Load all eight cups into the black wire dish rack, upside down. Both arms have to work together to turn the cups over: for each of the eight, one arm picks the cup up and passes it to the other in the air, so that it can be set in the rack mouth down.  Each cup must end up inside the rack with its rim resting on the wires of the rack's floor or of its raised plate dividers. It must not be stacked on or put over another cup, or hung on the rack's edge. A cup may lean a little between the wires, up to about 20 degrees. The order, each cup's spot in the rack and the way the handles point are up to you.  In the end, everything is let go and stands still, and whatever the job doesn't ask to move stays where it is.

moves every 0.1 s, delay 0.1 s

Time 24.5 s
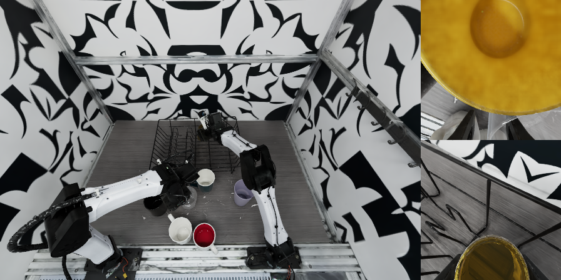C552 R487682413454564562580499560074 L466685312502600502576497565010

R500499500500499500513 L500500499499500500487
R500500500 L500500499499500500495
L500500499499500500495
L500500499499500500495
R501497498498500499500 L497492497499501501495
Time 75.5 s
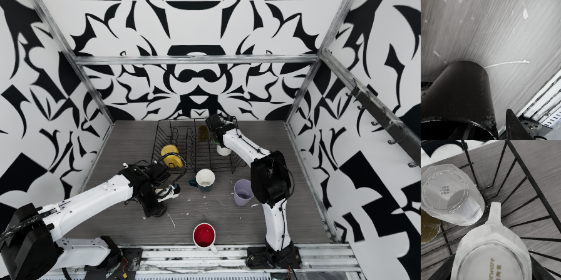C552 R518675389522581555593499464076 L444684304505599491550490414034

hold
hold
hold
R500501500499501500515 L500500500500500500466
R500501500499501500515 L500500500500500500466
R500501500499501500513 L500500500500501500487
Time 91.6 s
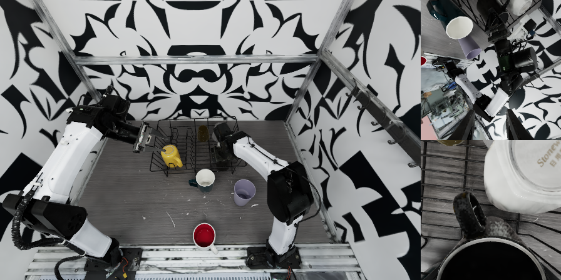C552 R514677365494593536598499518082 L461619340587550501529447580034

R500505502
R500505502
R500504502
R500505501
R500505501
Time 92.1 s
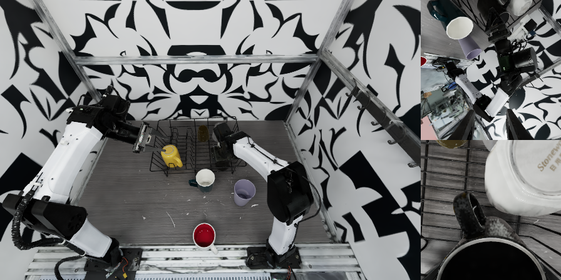C552 R514677365493593537598500518082 L461619340587550501529447580034

R501505500
R501503500
R501503500
R501503500
R501503500
R500503500
R501503500
R501503500
R500502500
hold
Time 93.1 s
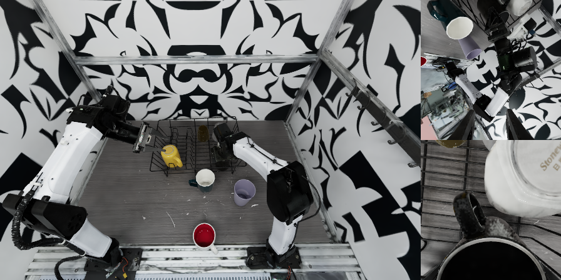C552 R514678365494593537598499518082 L461619340587550501529447580034

hold
hold
R500501500500500500514
R500501500500500500514
R500501500500500500512
R501502497
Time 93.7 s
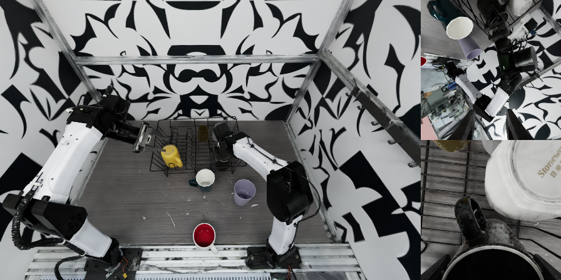C552 R513677367493592539598499518094 L461619340587550501529447580034

R501503496
R501503496
R503498493496500499500
R504493490495500498500
R504479490495500498500
R503465493496500499500
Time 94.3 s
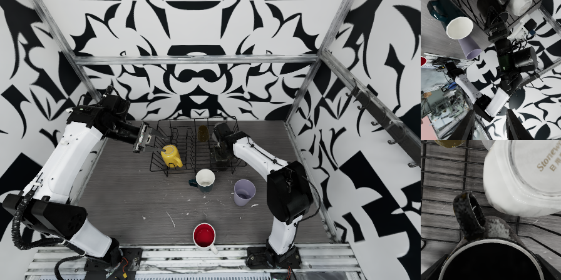C552 R514676365495593536598498518094 L461619340587550501529447580034

R502456493497501500500
R501454491497503501500
R497463477495508502500
R492472464494513504500
R485489441491518506500
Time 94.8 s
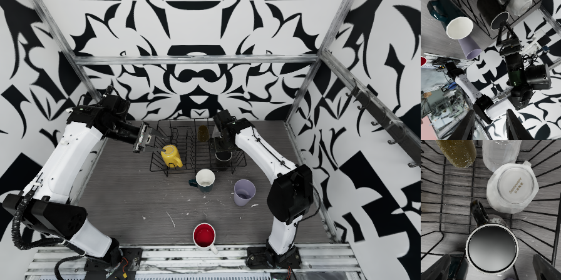C552 R513661364495593536599501513094 L461619340587550501529447580034

R478496425490522507500
R476503409488527508500
R475509403486531509500
R475514399485533509500
R474515398485535509500
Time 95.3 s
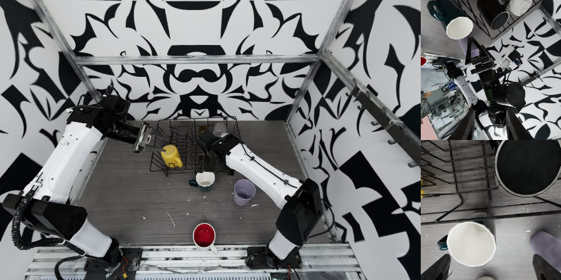C552 R500664331494597523599508489094 L461619340587550501529447580034

R473514401485534509500
R474513405485532509500
R479511417486529507500
R482510426488525506500
R489506446491519505500
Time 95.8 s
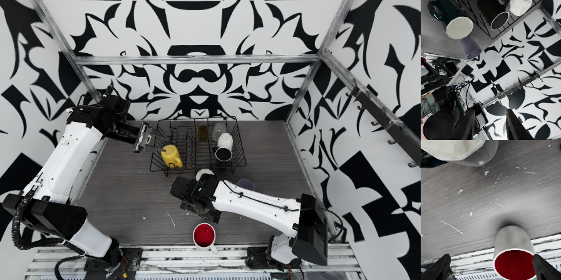C552 R487670294492599510592511462094 L461619340587550501529447580034

R494504461493514503500
R500500479495510502500
R503498489497507501500
R506498494498504500500
R506498494
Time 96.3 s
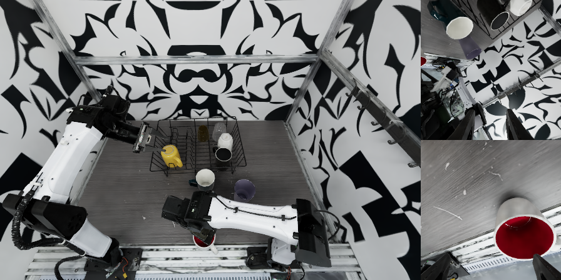C552 R483671286490599507587512452094 L461619340587550501529447580034

R506498494
R507498494
R506498495
R505498496
R504499498
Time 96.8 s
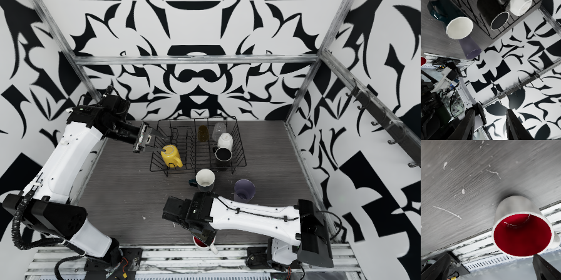C552 R484671285489599506586513451094 L461619340587550501529447580034

R504500499
R503500499
hold
hold
hold
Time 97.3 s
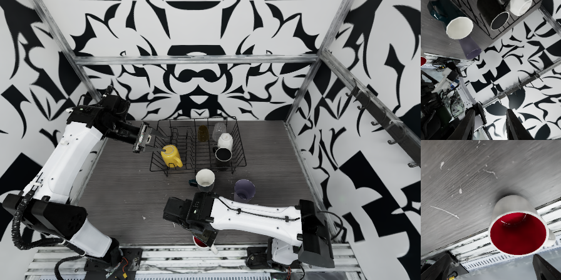C552 R485671285490599506586511451094 L461619340587550501529447580034

hold
hold
R499500501500500500460
R499500501500500500460
R499500501500500500460
R499500500500501500478
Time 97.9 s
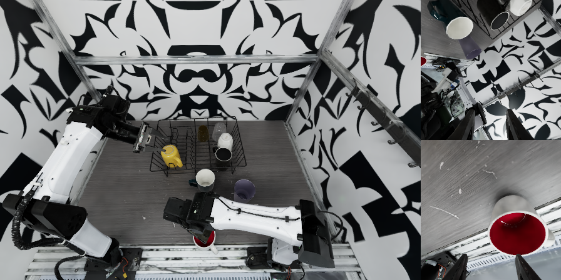C552 R485671285490599505586511451046 L461619340587550501529447580034

R499500501500501500488
hold
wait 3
R499507501
R499513502
R498519502
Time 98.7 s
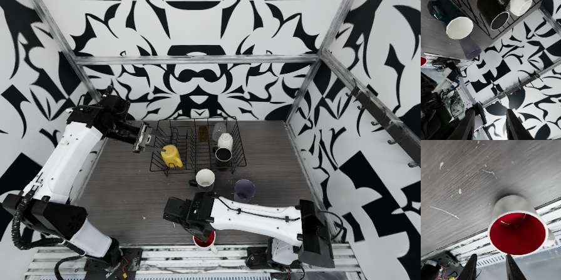C552 R485672285490599505586511450034 L461619340587550501529447580034

R497523503
R494524503
R493525504
R493519503
R493518503
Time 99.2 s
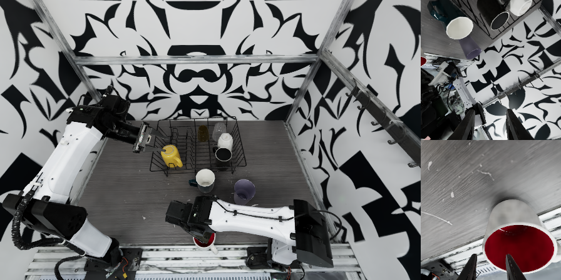C552 R486679285491599505586510450034 L461619340587550501529447580034

R493516503
R495518503
R496515503
R496514503
R496513503
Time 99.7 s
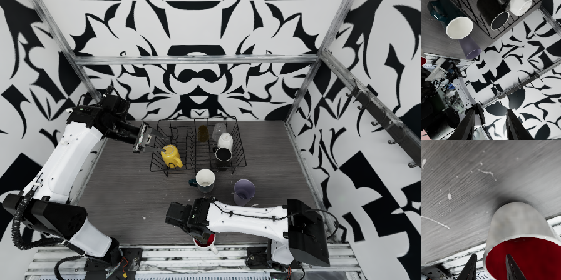C552 R484682285490599505586511450034 L461619340587550501529447580034

R498515503
R498516503
R498515503
R498512503
R498509503
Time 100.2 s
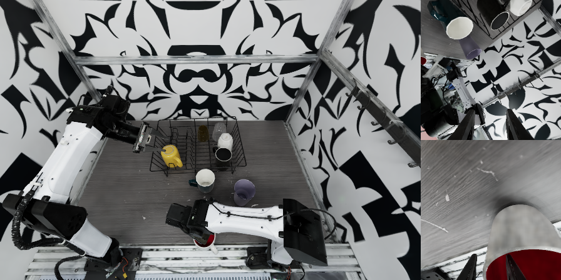C552 R484685285490599505586511450034 L461619340587550501529447580034

R499507503
R499507503
R500507502
R500507502
R501506502
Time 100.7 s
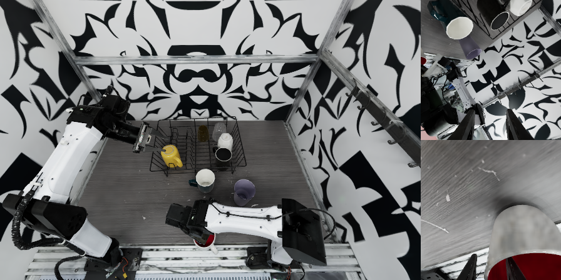C552 R484686285490599506586512450034 L461619340587550501529447580034

R500504502
R500502501
hold
hold
hold
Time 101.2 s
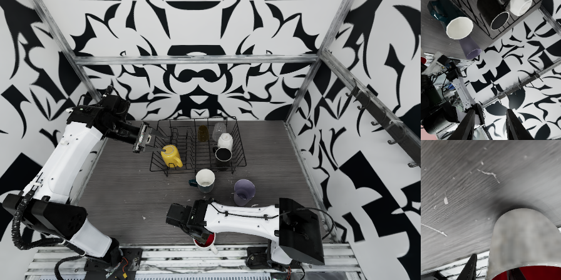C552 R484687286490599506586511450034 L461619340587550501529447580034

hold
R500500500500500500465 L500500500500500500540
R500500500500500500465 L500500500500500500540
R500500500500500500487 L500500500500500500540
R501500500500500500493 L500500500500500500522
R501500500501500500493 L500500500500500500512
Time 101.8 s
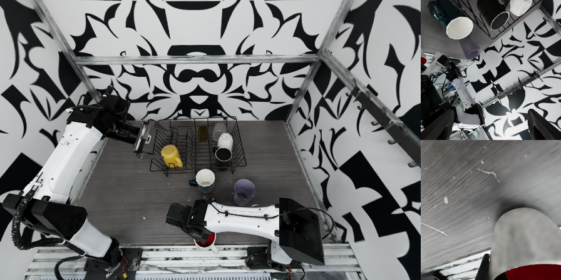C552 R483687285490599505586511450008 L461619340587550501529447580094

R501500500500500500493
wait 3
R504491502503497499493 L502501501
R508482504505495497493 L504502503501499500500
R507459511513489499493 L508504503
R504436518519483503493 L511507504
R493410527528476511493 L514508500
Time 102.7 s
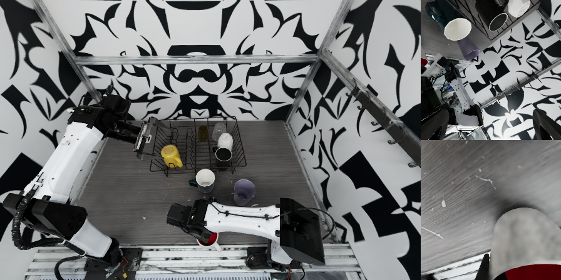C552 R487683288494599511590510457008 L462621342587550502528448580095

R485395533535470516493 L515507499
R481397537542465519493 L511504497502500500500
R479403539547462521493 L508501496
R480419540552459522493 L504498497
R479428541555456525493 L502497496
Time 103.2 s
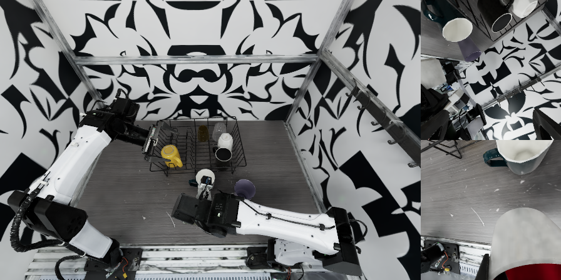C552 R482654297461583539592539510008 L467624342587550501529449581095

R481434542558456526493 L501496497
R477428540559455529493 L501497496
R473418535560453533493 L501497496
R472409531561452536493 L501497495
R475405528560455536493 L500497496
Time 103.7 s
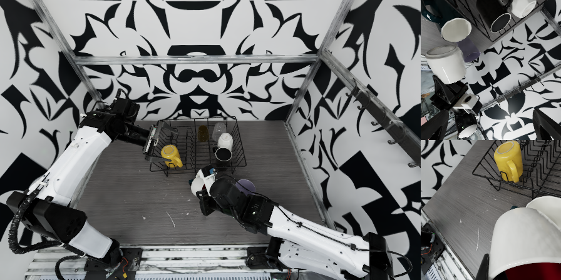C552 R486653316426550544563532570008 L467623341587550502529448580095

R478404524559457534493 L500498498
R479409518555462531493
R483417513550467527493
R487427506542474523493
R491434503535481519493
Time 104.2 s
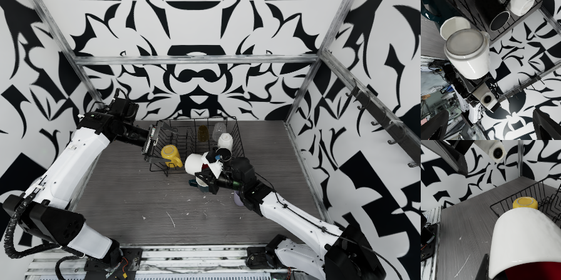C552 R484647329408522531535516592008 L467623341587550502529447580095

R492438497529486516493
R493440495526490515493
R493441495523492514493
R494444496522494513493
R495447497520495512493
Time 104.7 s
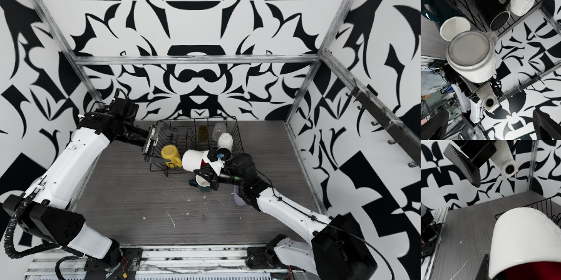C552 R483644329404515525527510596008 L467623341587550502529447580095

R496448498519495511493
R496450499518496511493
R497455500517497510493
R499466500514499508493
R501478500509500506493
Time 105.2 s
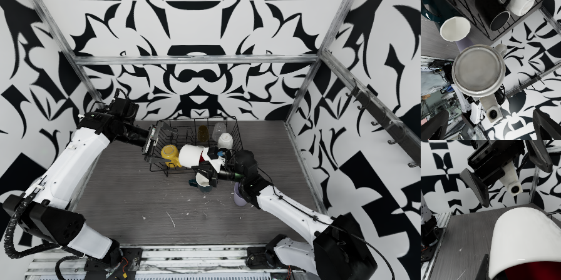C552 R481634328402506521521500598008 L467623341587550502529447580095

R502487500505501504493
R502491500503501502493
R501495501
hold
R500502502
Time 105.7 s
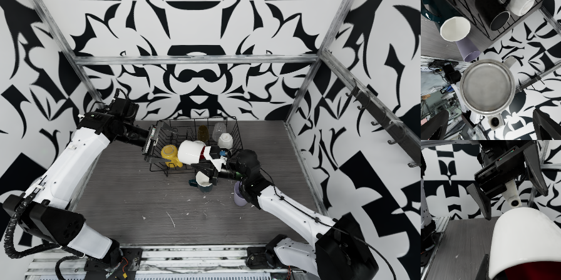C552 R481631328402501521521495598008 L467623341587550502529447580095

R500502502
R500502502
R500502502
R500502501
R500502501
R500502500
R500502500
R500502500
R500502500 L504502497499500499500
R500502500 L509503494
L513502493499499498500
L513496493501498498500
L512491495504498498500
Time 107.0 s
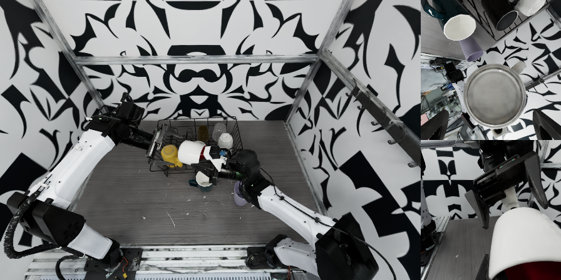C552 R481631328402502521521496598008 L471627339587550499529451582095

L512489497505498498500
L512492499505498498500
L512495500504498498500
L511497502504498499500
L510497503504498499500
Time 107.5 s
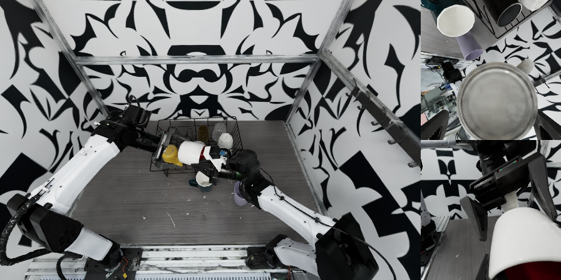C552 R481631328402502521521496598008 L476628338587549499529451582095

L508498504504498499500
L505500505504498499500
L504500505504498499500
L503501505504499499500
L503501505503499499500
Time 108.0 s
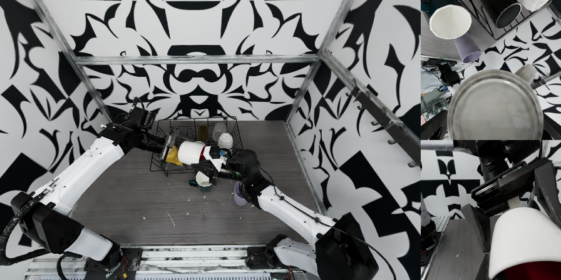C552 R481631328402502521521497598008 L479631339587549500528450582095

L503502505503499499500
L503501505503499499500
L502500504
L501498504
L500498503
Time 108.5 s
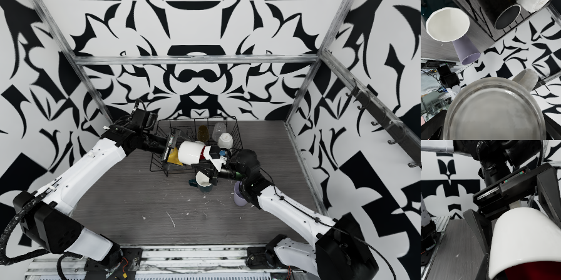C552 R481631328402502521521497598008 L480632339587549501527449581095

L500498503
L500498503
L500498502
L500499501
hold
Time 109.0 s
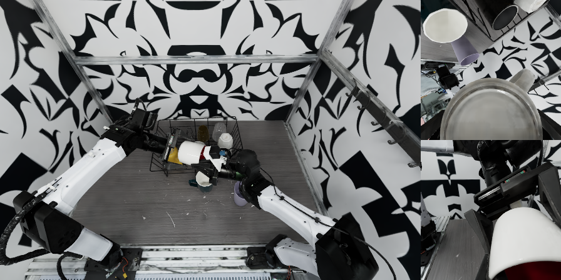C552 R481631328402502521521497598008 L480632340587548502527448581095

hold
L499498500
L499498499500500500468
L500498499500500500468
L499498499500500500478
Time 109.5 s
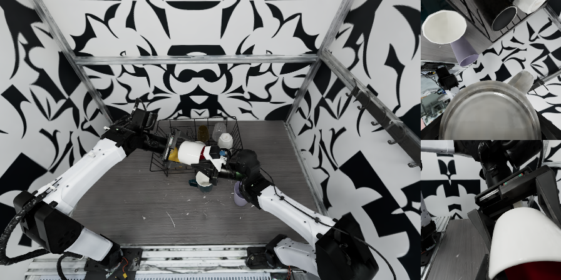C552 R481631328402502521521497598007 L480632341587548503527447581086

L499498499500500500478
L499498499500500500478
L500498499
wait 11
R500500500500501500527
R500501500500501500527
R500502500499500500520
R498513500494499497500 L501496502503501498490
R498514500494499497500 L501496502503501498490
